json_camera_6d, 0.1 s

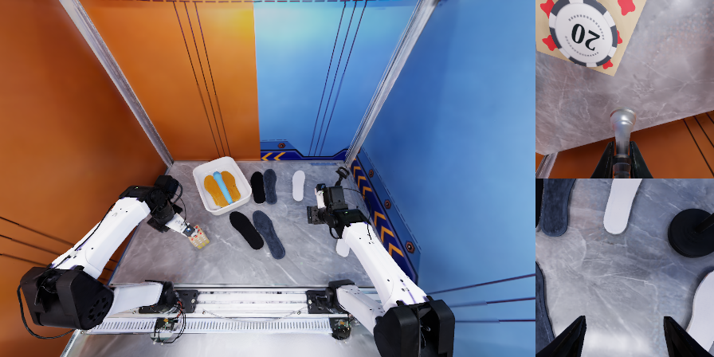R 209 144 713, -5 12 99, 100 -8 6, 68. L -388 181 678, -24 54 80, -44 68 -59, 16. Camera 788, -1 -65 -76
{"right": {"position": [0.209, 0.144, 0.713], "rotation": [-0.084, -0.990, 0.111, 0.995, -0.078, 0.056], "gripper": 0.068}, "left": {"position": [-0.388, 0.181, 0.678], "rotation": [0.867, 0.493, -0.076, -0.438, 0.679, -0.590], "gripper": 0.016}}

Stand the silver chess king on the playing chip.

{"right": {"position": [0.209, 0.144, 0.713], "rotation": [-0.084, -0.990, 0.110, 0.995, -0.078, 0.056], "gripper": 0.068}, "left": {"position": [-0.352, 0.175, 0.662], "rotation": [0.801, 0.577, -0.158, -0.562, 0.635, -0.530], "gripper": 0.011}}
